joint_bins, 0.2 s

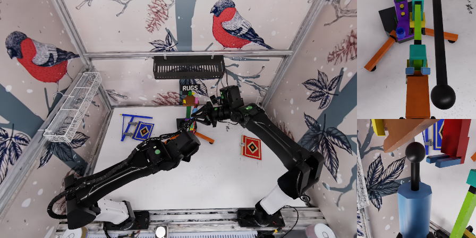R joints 27 94 95 -40 -37 63, 353 -12 325, 28 83 -49, -14 -47 -87, 16. L joints -62 77 79 -55 -29 -33, 233 46 277, 68 -22 -70, -31 -95 0, 16. Camera -126 65 876, 65 -1 -76, -2 -100 -1

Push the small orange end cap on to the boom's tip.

129 131 130 131 129 130 0 128 128 128 128 128 128 0
